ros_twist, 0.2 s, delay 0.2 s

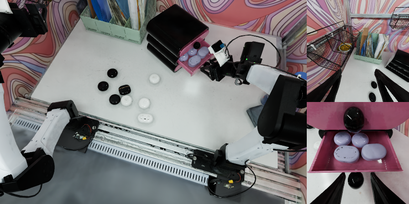R 389 -179 86, 42 67 -61, 85 -53 0, 53. L 198 362 387, 93 23 -27, 24 -97 0, 72. Camera -96 -66 696, 38 10 -92, 28 -96 0

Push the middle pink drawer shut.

right_twist: {linear: {x: 0.044, y: 0.070, z: 0.003}, angular: {x: 0.25, y: -0.15, z: 0.00}}
right_gripper: {position: 0.054}
left_twist: {linear: {x: 0.000, y: 0.000, z: 0.000}, angular: {x: 0.00, y: 0.00, z: 0.00}}
left_gripper: {position: 0.072}
